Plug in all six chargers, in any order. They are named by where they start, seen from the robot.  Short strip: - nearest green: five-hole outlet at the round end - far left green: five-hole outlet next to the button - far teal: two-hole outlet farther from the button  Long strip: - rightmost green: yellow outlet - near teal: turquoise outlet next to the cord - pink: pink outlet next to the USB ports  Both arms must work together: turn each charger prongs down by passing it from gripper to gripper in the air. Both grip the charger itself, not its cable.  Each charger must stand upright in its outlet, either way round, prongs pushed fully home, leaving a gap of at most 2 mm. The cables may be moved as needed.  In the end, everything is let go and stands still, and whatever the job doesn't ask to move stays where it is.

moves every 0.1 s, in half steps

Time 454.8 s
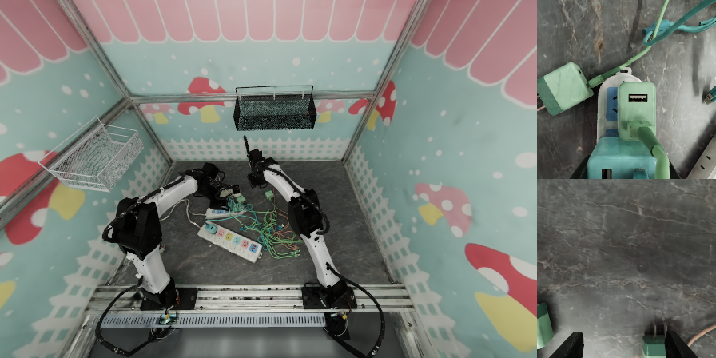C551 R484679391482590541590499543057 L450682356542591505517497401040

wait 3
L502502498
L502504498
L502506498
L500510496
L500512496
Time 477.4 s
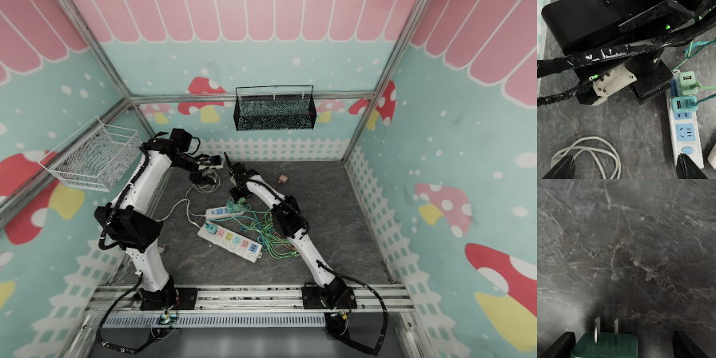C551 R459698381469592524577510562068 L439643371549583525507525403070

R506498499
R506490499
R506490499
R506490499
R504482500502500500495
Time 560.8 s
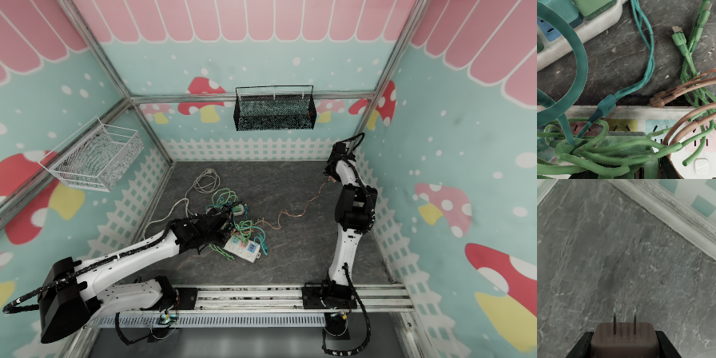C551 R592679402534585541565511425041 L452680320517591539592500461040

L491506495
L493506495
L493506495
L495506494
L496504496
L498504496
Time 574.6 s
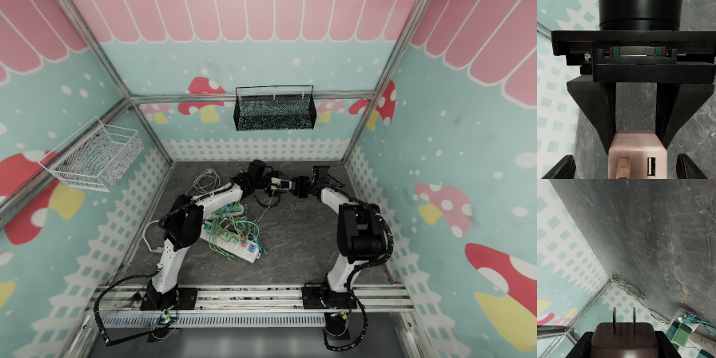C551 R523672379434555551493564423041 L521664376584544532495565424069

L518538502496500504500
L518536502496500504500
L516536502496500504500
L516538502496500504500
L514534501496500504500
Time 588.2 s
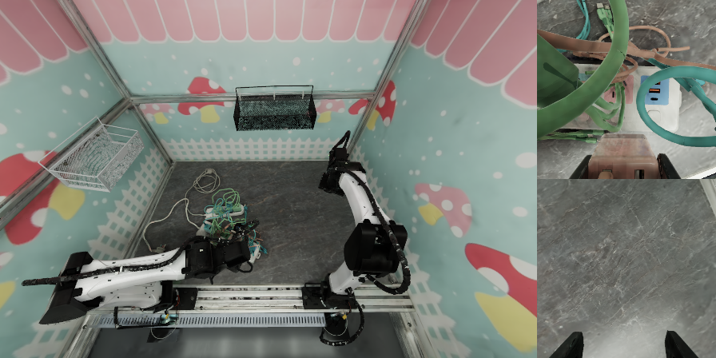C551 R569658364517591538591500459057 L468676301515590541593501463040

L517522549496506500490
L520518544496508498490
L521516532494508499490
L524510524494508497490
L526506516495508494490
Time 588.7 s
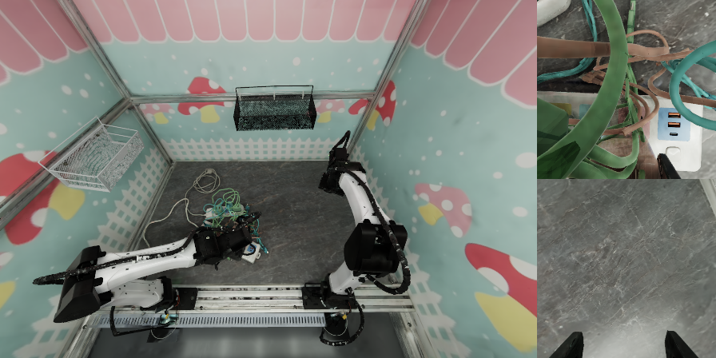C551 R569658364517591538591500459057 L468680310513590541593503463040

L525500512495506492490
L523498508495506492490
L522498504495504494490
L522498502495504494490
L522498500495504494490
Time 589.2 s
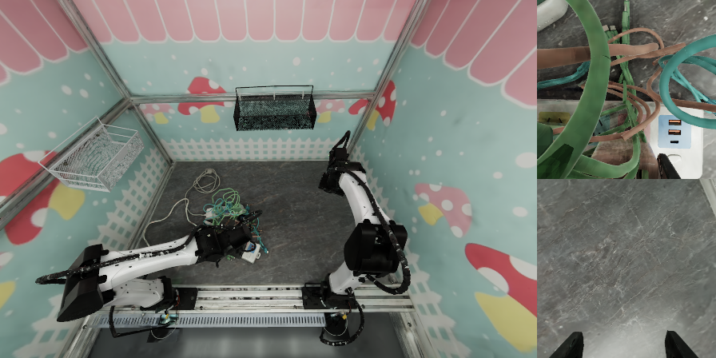C551 R569658364517591538591500459057 L468680311514590541592503462040

L520498500495504494490
L520496498495502494490
L520496498495502494490
L516496498497502494490
L510498499
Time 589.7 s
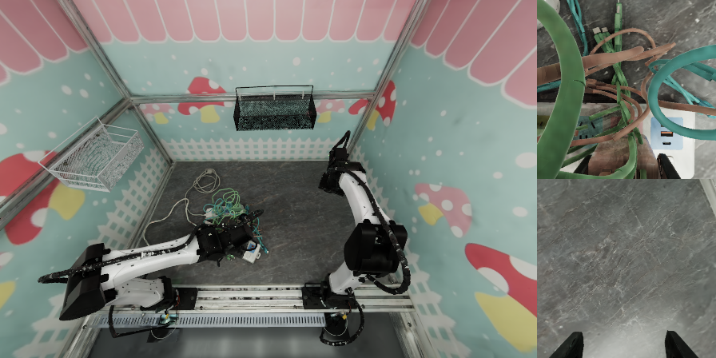C551 R569658364517591538591500459057 L470680311516591539592501461040

L506500497
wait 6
L498500500
L498502502
hold
hold
L496502500
L496502500
L496502500
L496502500
L496502500
L496502500
hold
L496502500
hold
hold
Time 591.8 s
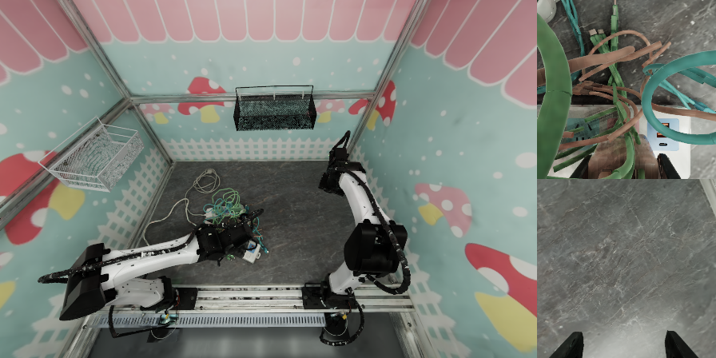C551 R569658364517591538591500459057 L471680311517590539592500460040

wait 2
L498504498500498502490
L498506498500498504490
L498508500
L498510498498500504490
L498512498
L498514498499500506490
L498516498499500506490
L498516498499500506490
L498512498
L498510500
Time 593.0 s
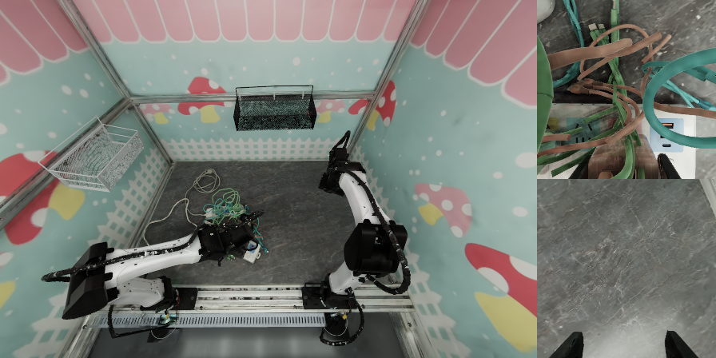C551 R569658364517591538591500459057 L470681311516591538592501460040

L498508500
L500508500
L498506500
hold
hold
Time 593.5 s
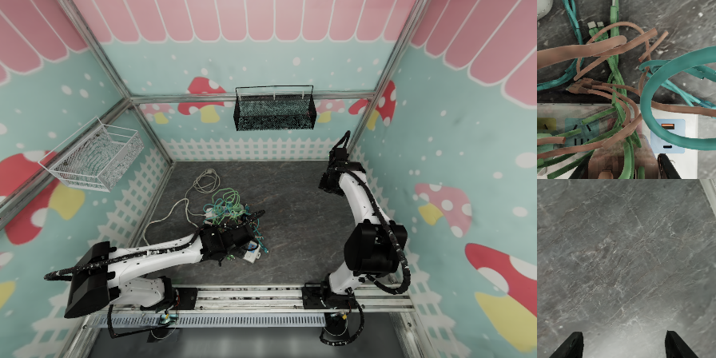C551 R569658364517591538591500459057 L470682311515591538592501460040

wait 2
L496508498500500500490
L496514496502500496490
L491520495500500498490
L491520491
L487524489496500504490
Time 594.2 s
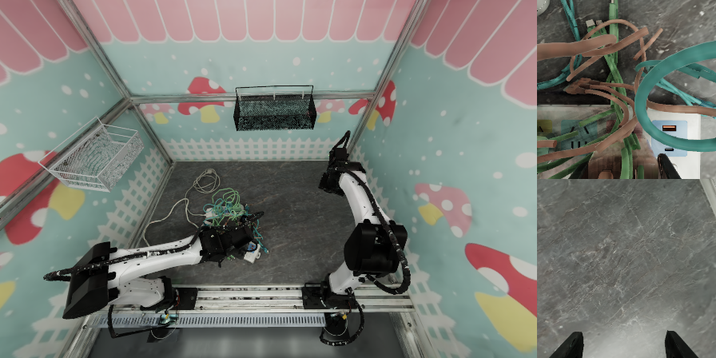C551 R569658364517591538591500459057 L470684311517591539592500460040

L483530488495500509490
L479538486493500511490
L474544482491500513490
L468550479487500515490
L463554475486500517490
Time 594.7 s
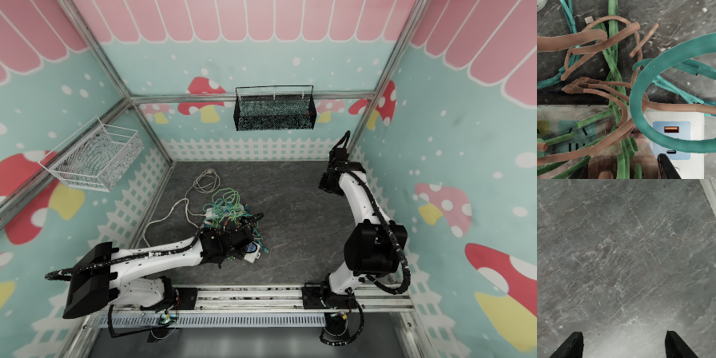C551 R569658364517591538591500459057 L470686311516590540592501460040

L461552474486500517490
L457558470484500520490
L453562468482500524490
L448568465480500526490
L450568465480500526490
L450568465480500526490
L466546477486500517490
L483524488491500509490
L493512495494498505490
L502498500498498498490
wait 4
L502498500498498500516
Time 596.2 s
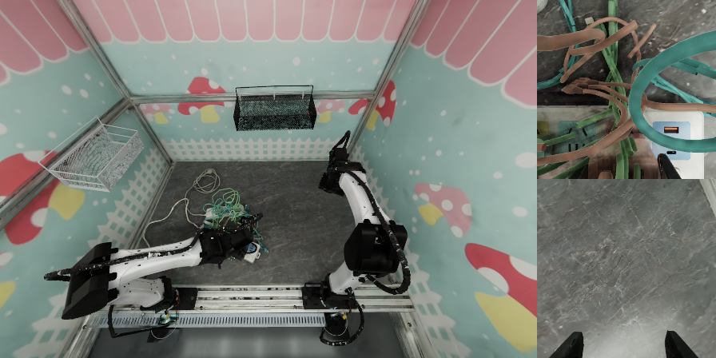C551 R569658364517591538591500459057 L470685311517590540592501460040

L502498500498498500516
L502498500498498500515
hold
hold
hold
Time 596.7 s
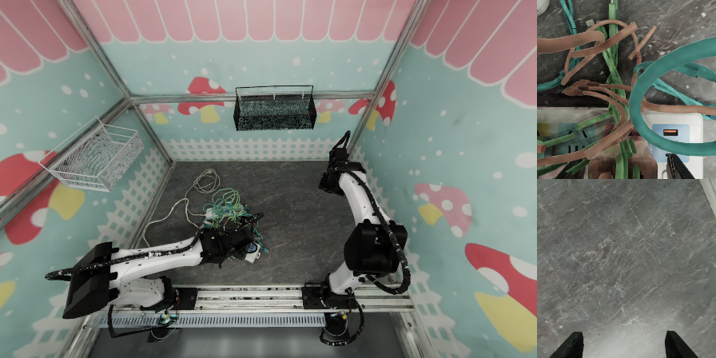C551 R569658364517591538591500459057 L470685312517590541592501461055

hold
L500500496
L497480488
L496458480
L489418469
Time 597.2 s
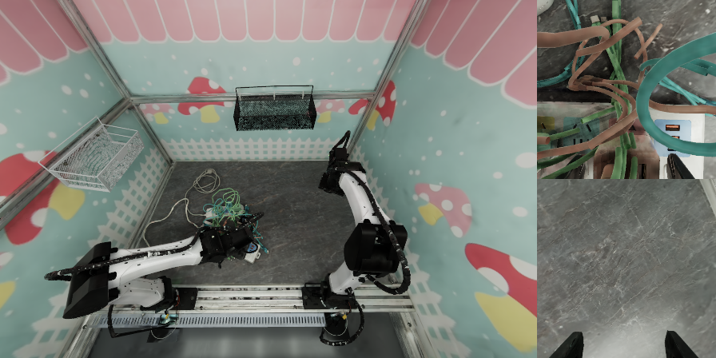C551 R569658364517591538591500459057 L469683310514591539592502462055

L482382458
L478350458
L472338463
L467338473502502502500
L462344478502506504500
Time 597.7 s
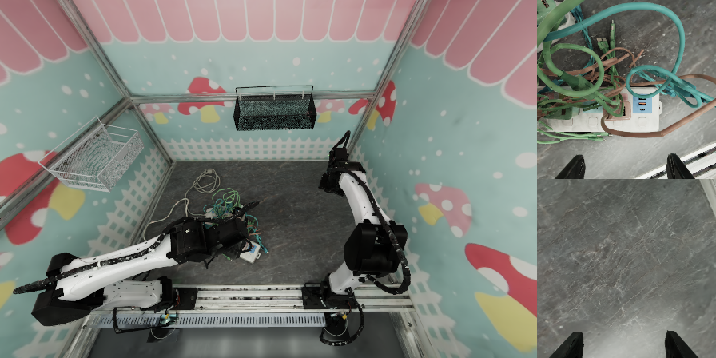C551 R569658364517591538591500459057 L469653305520590540592497460055

L451358475507520505509
L443372469509532505509
L443406467509536505510
L451424469508534503506
L468456477506526501500
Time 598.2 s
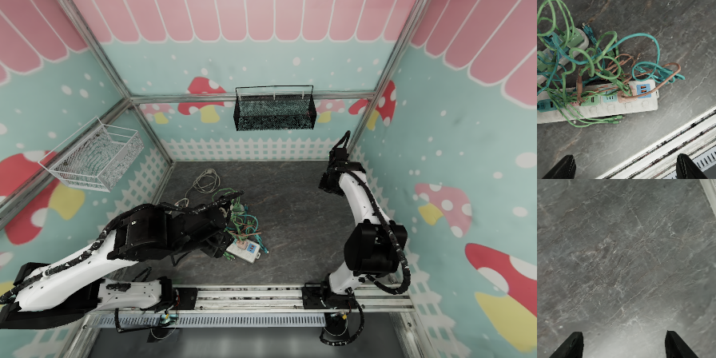C551 R569658364517591538591500459057 L462632301525588540586500448069

L483476488504518500500
L493488493504512498500
L500488496504508496500
L502486496503506494500
L502486498503506494500
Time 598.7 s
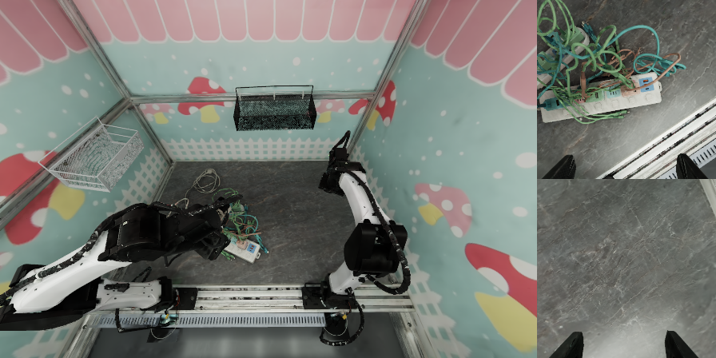C551 R569658364517591538591500459057 L460631300525589539583502444069

L502486498503504494500
L502488500503502494500
L504492500
L506496501
L508498503
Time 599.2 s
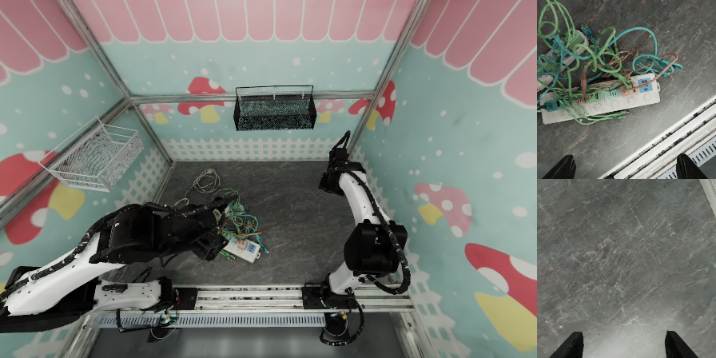C551 R569658364517591538591500459057 L460630299527588540582501443069

L506498503
L504500502
hold
hold
hold
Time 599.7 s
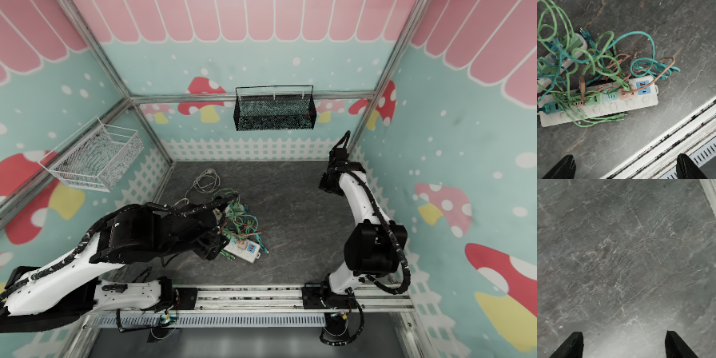C551 R569658364517591538591500459057 L460629300528587540582500443069

hold
hold
hold
hold
hold
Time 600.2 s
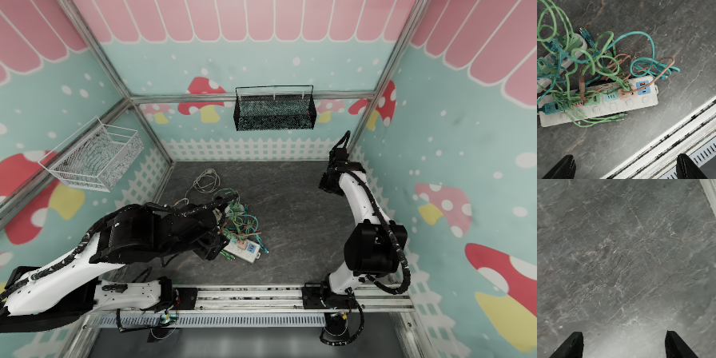C551 R569658364517591538591500459057 L460629300528587540582500443069

hold
hold
hold
hold
hold
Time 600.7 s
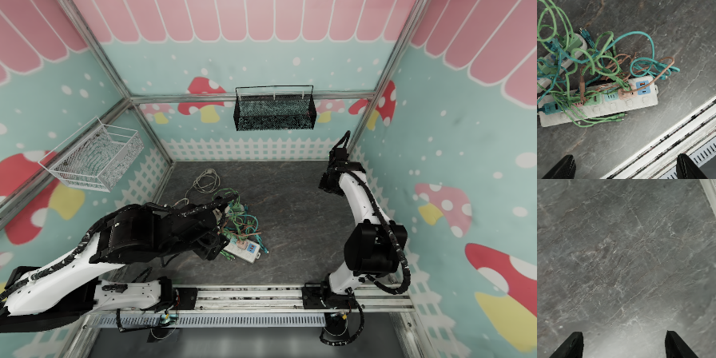C551 R569658364517591538591500459057 L460629300528587540582500443069

done
